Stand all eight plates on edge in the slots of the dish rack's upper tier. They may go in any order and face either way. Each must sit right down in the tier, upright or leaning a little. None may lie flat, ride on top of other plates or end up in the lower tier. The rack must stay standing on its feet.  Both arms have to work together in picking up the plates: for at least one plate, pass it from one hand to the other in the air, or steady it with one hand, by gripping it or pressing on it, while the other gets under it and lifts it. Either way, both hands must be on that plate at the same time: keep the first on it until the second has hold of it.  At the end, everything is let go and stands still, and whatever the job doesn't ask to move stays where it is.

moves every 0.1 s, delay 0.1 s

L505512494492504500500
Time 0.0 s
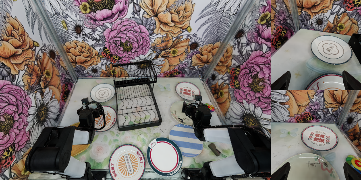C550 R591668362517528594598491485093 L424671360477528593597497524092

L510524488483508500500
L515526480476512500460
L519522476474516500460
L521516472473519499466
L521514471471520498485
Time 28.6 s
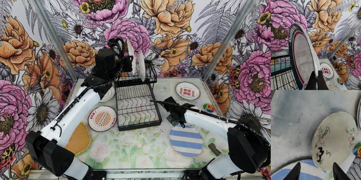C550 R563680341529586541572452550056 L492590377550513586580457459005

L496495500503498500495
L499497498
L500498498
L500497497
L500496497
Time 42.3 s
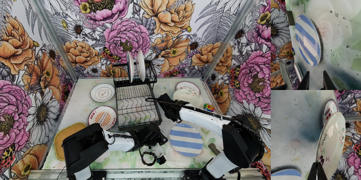C550 R567668353551563559552423537004 L541683305578561514440579489024

hold
R500504499499500502498
R501508498498500504498
R503518496495500509498
R503526494493500513498
R503533494491499518498
R500536493491499522498
R495535495491498523498
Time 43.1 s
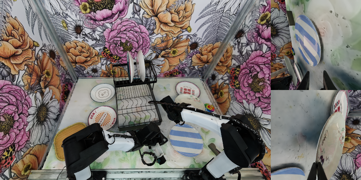C550 R571676349549570552556429542004 L541683305578561514440579489024

R491534497492497523498
R488529500494497521498
R487526501496496519498
R485527498494496518498
R483529495493495517498
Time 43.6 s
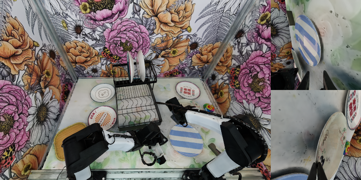C550 R575684348542577548565438544004 L541683305578561514440579489024

R482527494492496516498
R482526494492496516498
R482524494492496515540
R482523493492496515540
R483522493492496513540
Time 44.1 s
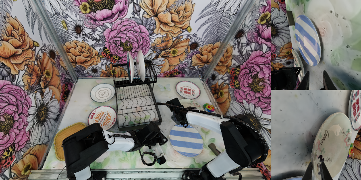C550 R575686349538578549567440544041 L541683305578561514440579489024

R483521493492496512515
R485519493492497511508
R487516493493497509500
R487512484493499507500
R488510474493500505500
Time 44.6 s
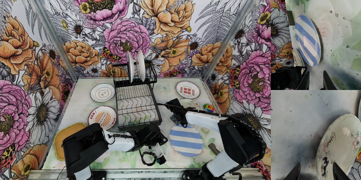C550 R573690348533583546569446548055 L541683305578561514440579489024

R485497475494500503500
R481483479496500503500
R478470490500499504500
R478465496502499504500
R480469501503499504500
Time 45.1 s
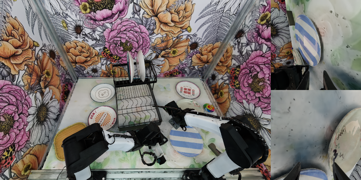C550 R569689341531585542570450550055 L541683305578561514440579489024

R483474501502499503500
R489482500
R492485500
R494487500
R493487501
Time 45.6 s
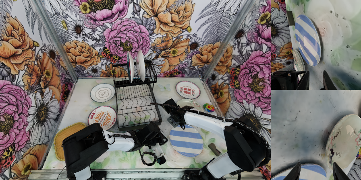C550 R566685341530585542571450550055 L541683305578561514440579489024

R493487502502499503500
R493487502503499503500
R493488502503499503500
R495493501
R497498500
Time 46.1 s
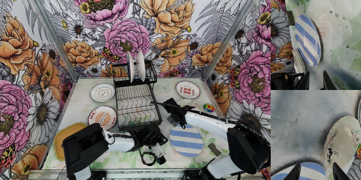C550 R564681342528585545571450549055 L541683305578561514440579489024

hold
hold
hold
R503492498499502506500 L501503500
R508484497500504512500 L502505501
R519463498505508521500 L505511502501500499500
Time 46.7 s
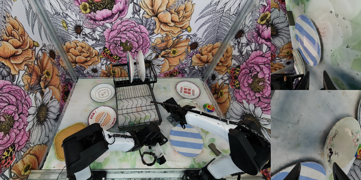C550 R564680341525586544573454550055 L541683305578561514440579489024

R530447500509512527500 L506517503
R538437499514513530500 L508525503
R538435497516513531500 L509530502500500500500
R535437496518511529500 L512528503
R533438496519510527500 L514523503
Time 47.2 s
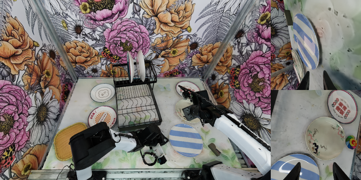C550 R581654341506580560595477522055 L544689306579560514441580489024

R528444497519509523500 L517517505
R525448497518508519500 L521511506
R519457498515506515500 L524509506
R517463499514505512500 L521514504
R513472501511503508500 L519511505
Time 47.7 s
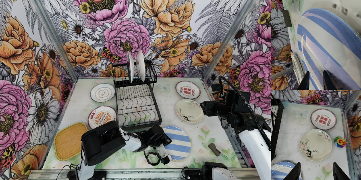C550 R593636338501566575600494504055 L550691307580558513443582490024

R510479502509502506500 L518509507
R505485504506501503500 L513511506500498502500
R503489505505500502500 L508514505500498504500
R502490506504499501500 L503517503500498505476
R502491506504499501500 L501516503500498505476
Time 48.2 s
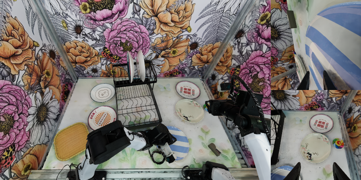C550 R596632336500562579600500500055 L556690308582555513445583491007

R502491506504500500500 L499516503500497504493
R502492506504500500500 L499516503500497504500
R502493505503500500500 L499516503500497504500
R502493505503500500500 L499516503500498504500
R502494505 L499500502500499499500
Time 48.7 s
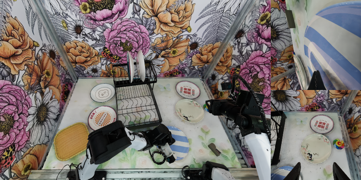C550 R596630337499561579600501501055 L556691308581557513444582491000

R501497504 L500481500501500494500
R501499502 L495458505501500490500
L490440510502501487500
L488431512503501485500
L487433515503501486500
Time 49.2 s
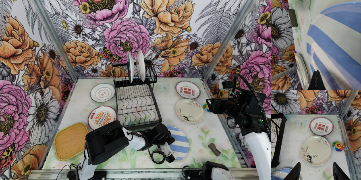C550 R596629338499559581600501501055 L555682310585550516450586491000

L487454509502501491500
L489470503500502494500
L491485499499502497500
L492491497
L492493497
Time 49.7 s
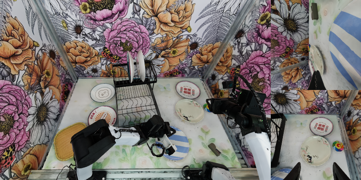C550 R597629338499559581600501501055 L554670314589543517458590493000

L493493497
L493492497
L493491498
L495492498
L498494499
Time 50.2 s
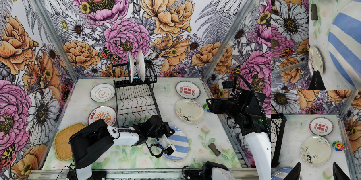C550 R597629338499559581600501501055 L552669313589543516458590493000

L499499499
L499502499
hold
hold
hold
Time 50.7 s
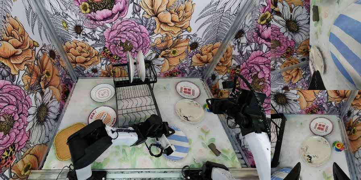C550 R597629338499559581600501501055 L552669313589542515459591492000

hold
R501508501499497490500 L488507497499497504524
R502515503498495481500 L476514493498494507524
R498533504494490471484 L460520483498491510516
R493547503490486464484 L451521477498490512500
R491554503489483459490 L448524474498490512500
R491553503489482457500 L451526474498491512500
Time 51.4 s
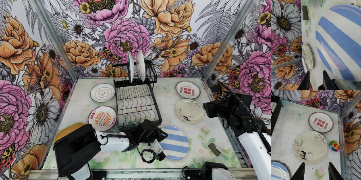C550 R593642338504566575595473518040 L536674306583552520450586486023

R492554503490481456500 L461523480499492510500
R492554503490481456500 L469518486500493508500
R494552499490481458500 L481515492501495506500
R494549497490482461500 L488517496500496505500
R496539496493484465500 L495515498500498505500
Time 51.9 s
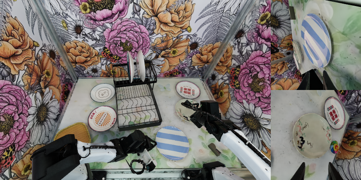C550 R586664337515573567566442548040 L524680299578558523445581482023

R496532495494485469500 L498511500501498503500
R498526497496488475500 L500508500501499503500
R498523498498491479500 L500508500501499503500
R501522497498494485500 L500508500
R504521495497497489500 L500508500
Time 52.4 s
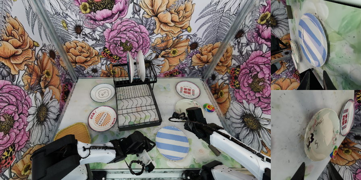C550 R582677336524573564535432564040 L523681299577559524444581481023

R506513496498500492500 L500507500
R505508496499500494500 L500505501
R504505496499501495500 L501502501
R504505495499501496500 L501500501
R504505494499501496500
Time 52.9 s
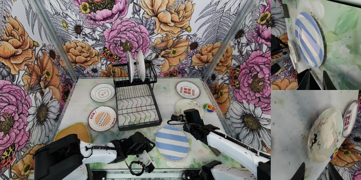C550 R583680336526572564531431566040 L523684299575562525442579481023

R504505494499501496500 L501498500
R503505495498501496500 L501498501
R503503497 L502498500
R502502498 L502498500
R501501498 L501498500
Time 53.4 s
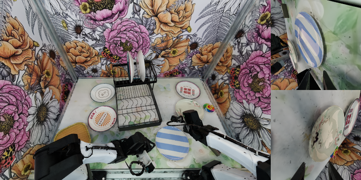C550 R583681335529572563528430566040 L523684299575562525442579481023

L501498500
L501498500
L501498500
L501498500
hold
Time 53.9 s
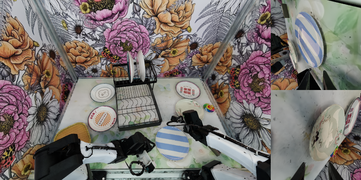C550 R584681334529572563528431566040 L523683299575561525442579481023

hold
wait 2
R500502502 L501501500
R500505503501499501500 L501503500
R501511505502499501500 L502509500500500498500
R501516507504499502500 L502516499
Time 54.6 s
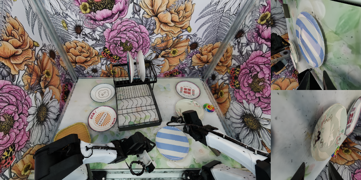C550 R584682334530573562528431567040 L523683299576560525443580482023

R501519510504499502500 L501522498
R501517513505498502500 L501523497
R501512518506498503500 L504519499499500498500
R501509520506498503500 L506516500
R502504522505498503500 L508513501
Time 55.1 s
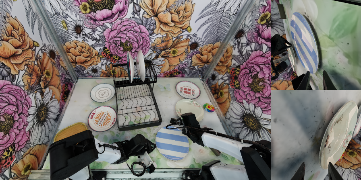C550 R585691336530572562529431566040 L526691299576560525443580482023

R503502522505497503500 L510510502
R503498522505497502500 L514506504
R502495524505497502500 L519501506
R500494520503497502500 L520498507500498497500
R500495517502497502500 L518499506
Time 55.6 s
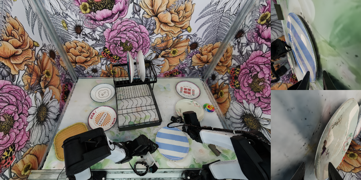C550 R587693341530571564530430565040 L530693300577559524443581483023

R499495513502497502461 L512502506
R498494511503497501461 L510501506
R498494510503497501483 L507499505499498499476
R498494510503498502494 L505498504499498499476
R498494509503498502494 L504498503499498499492
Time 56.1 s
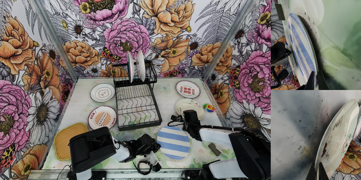C550 R588693343529571564529430565007 L534693301578558525444581484006

R498495508502498502494 L502501502498498500495
R497495508502498502494 L502500502498498500495
R497496507502498502494 L502500502498498500495
R497496506502499502494 L501501502
R497496505 L500501502
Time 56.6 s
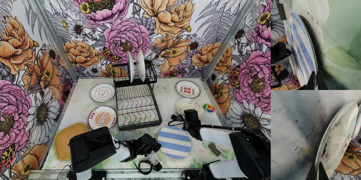C550 R588692344529571564529430565007 L535693301578558525445581482006

R497497504
R497497503
R498497503
R498498503
R498498503
R498498502
R499498502
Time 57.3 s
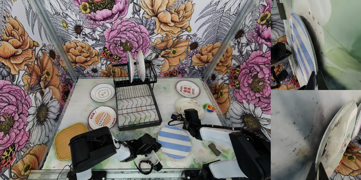C550 R588692344528571565529429565007 L535693301578558525445581481006

R499498501
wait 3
R503490496500501498495
R505480491499502496495
R500461498501502496495
R495449504502502495495
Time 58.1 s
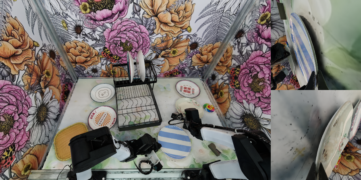C550 R587688345527570566529429564006 L535693301578558525445581481006

R492449508502502495496
R493445513506503495496
R500453511507504495496
R504461507507505494496
R509474502506506494496
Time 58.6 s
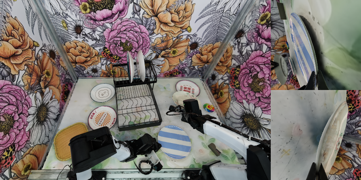C550 R580673350522569569528428563005 L535693301578558525445581481006

R510480500505506494496
R511481501506506494496 L499490499501500498495
R511480502507506494496 L497480499502499495495
R502471505507504502496 L505461500503499491495
R494463506506502510496 L514442500504499488495
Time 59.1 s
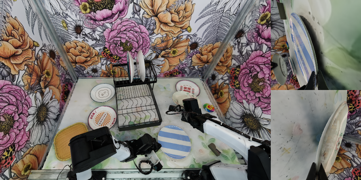C550 R580672349523570567527429565005 L534693301577559525445581480006

R481448513507498523496 L522429502506500485495
R470441518507494534496 L531418503508502481495
R469439521507492539496 L534417505509502478495
R471440521506491540496 L531422506509502478495
R474445518505490535496 L524435505508501481495
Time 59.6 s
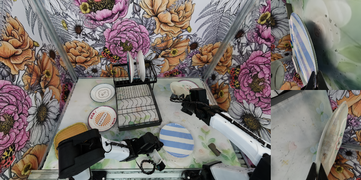C550 R571652357493568573549438561005 L538682301578556526447583481006

R475448516504490531496 L519445503507501483495
R478454514504490524496 L517448503507501484495
R482459512504491520496 L518447504507502483495
R488468510505493514496 L518446504507502483495
R492473509505496510496 L519445504507502482495
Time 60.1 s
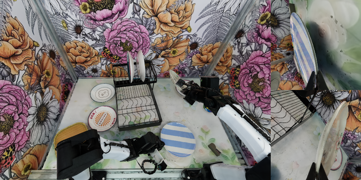C550 R565637362470560574561452563005 L538682301578557527447582480006

R495480507505497506496 L518448504507502483495
R497484506505498504496 L516457503506502485495
R499486505505498503496 L512470502505502489495
R500486505505498502496 L508484500503502493495
R500487506505499501496 L504492499502502496495
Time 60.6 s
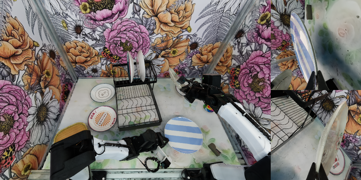C550 R564635362465558573563456565005 L542670302585545529458589485006

R500487506505499501496 L503495499501501497495
R499487505505499501496 L502497500
R499489505505499501496
R499492504504499500496
R500494503504499500496 L499503500
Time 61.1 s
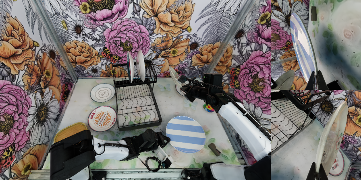C550 R564633363464557574563456564005 L543668302586542528460591486006

R500495503 L498504500
R500496502 L498504500
L498504500
L498504500
L498504500
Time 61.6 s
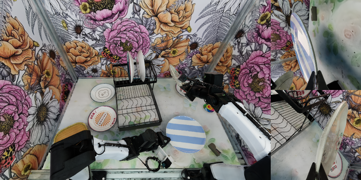C550 R564632364463554576563454563005 L543668302586542528461591486006

L498504500
L499503500
R496492501495505507496 L490501503491498503495
R491483503491509514496 L482498506483496505495
R479460509490512524496 L467481518472490501495
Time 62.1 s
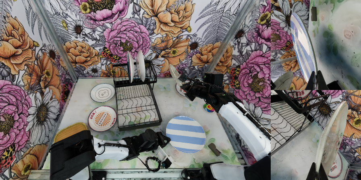C550 R563629365463553576566457562005 L542668302586544526459590483006

R469445513489513530496 L455464533465484497495
R461437514488514535496 L448445538463479491495
R460436514487516537496 L446435533463478487495
R456440511486509538496 L443435517463480486495
R451443508486502537496 L440440506462482485495
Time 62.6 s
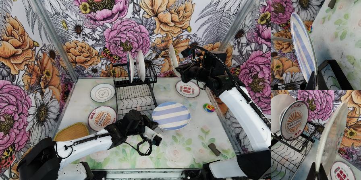C550 R548597373453537580583489554005 L522645319584541535484582444006

R447456503486494533496 L435448496461480485495
R443466497486487530496 L432453491461478485495
R444481497490485524496 L428459485460474483495
R446489501493486519496 L425462482460472481495
R459510507496491513496 L426469481462468479495
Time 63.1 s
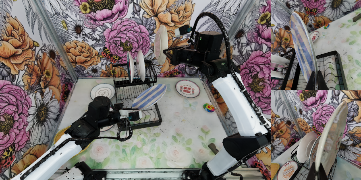C550 R528581375432523570574522564005 L494619321580532551527556422006

R471523513498496509496 L429475482464466478495
R483535513498499506496 L436481487466466476495
R488540513497501504496 L440484494469465474495
R491530507498501503496 L444482508474467473495
R492518503500501502496 L448478518479469472495
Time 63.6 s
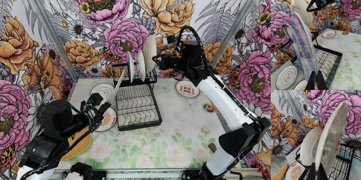C550 R520597380428525565570531565005 L466605319559526577575517436005

R494503500502501503496 L454479530485474476495
R496497499503501502496 L461481537489480479495
R497497499 L470492539490488484495
R498499498 L474496538493492488495
R498501498 L482497527496496492495
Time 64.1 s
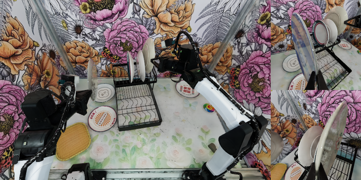C550 R519598381428523565569531566005 L449600331539527588592490462005

R498501497 L488495518498498495495
R498501497 L496489507
R500499497 L500488504503502499495
R502496498 L501489502503502500495
R503493498 L500491502
